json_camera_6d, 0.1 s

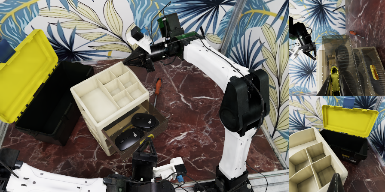R -61 -117 687, -94 27 20, -11 -81 58, 0. L 12 142 604, 15 -68 72, -3 72 69, 15. Camera 774, 0 -60 -80
{"right": {"position": [-0.061, -0.117, 0.687], "rotation": [-0.317, -0.529, -0.787, -0.106, -0.805, 0.583], "gripper": 0.000}, "left": {"position": [0.012, 0.142, 0.604], "rotation": [0.988, 0.125, -0.093, -0.026, 0.722, 0.691], "gripper": 0.015}}

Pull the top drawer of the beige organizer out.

{"right": {"position": [-0.059, -0.110, 0.698], "rotation": [-0.363, -0.549, -0.753, -0.079, -0.787, 0.612], "gripper": 0.000}, "left": {"position": [0.016, 0.149, 0.599], "rotation": [0.983, 0.156, -0.102, -0.042, 0.720, 0.693], "gripper": 0.000}}
